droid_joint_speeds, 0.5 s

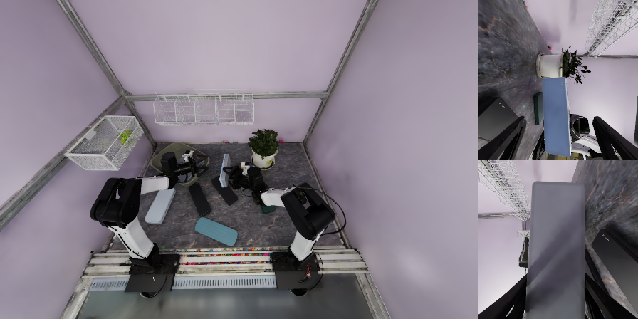R joints 31 102 43 47 -28 87, 372 1 157, 52 83 -18, -12 -14 -98, 68. L joints -6 108 54 38 57 -76, 438 113 170, 42 -90 -14, 6 -13 99, 89. Camera -54 -63 794, 63 -1 -77, -2 -100 0

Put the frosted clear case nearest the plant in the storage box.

[0.01, 0.00, 0.03, 0.00, 0.02, 0.03, 0.70, -0.09, 0.04, 0.01, 0.10, -0.06, -0.09, 0.00]
